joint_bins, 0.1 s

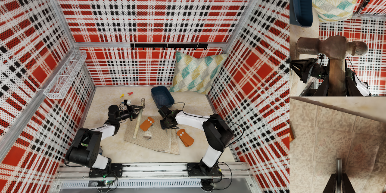R joints 39 102 62 -36 6 27, 290 -96 36, 23 6 -97, 18 -98 -1, 8. L joints -13 85 30 52 53 -90, 322 88 224, 39 -92 -3, 5 -1 100, 22. Camera -123 75 884, 64 -1 -76, -1 -100 1

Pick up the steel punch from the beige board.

128 128 127 128 128 128 0 128 128 128 128 128 128 0
